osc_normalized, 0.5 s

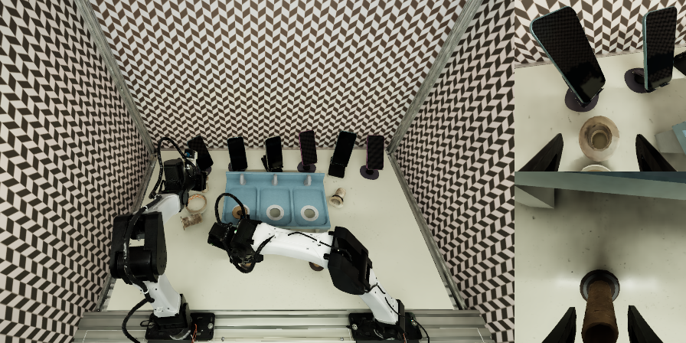R 198 107 66, 25 0 -97, 7 -100 1, 43. L 490 304 136, 84 -16 -52, -19 -98 0, 65. Camera -117 67 892, 63 1 -78, 0 -100 -1

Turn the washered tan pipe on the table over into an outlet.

[0.001, 0.009, 0.027, 0.010, -0.008, -0.001, 0.79, -0.159, -0.245, 0.126, -0.362, 0.292, 0.043, -0.14]
